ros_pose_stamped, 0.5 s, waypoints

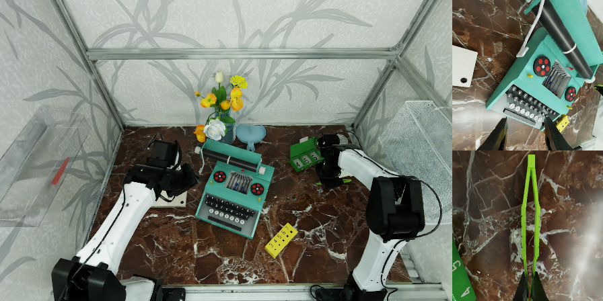R 399 -319 46, 14 -22 -97, -98 -19 -10, 8. L 319 187 189, 43 -38 -82, 25 -82 51, 40. Camera -79 74 873, 61 0 -79, 0 -100 0
right_pose: {position: {x: 0.3992, y: -0.3186, z: 0.0464}, orientation: {x: 0.761, y: -0.635, z: 0.125, w: 0.039}}
right_gripper: {position: 0.0075}
left_pose: {position: {x: 0.3189, y: 0.1874, z: 0.1892}, orientation: {x: 0.937, y: 0.181, z: 0.182, w: 0.238}}
left_gripper: {position: 0.0402}

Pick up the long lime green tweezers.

right_pose: {position: {x: 0.4473, y: -0.2513, z: 0.0928}, orientation: {x: 0.891, y: -0.356, z: 0.259, w: -0.113}}
right_gripper: {position: 0.0000}
left_pose: {position: {x: 0.3030, y: 0.0584, z: 0.2814}, orientation: {x: 0.823, y: 0.339, z: 0.100, w: 0.445}}
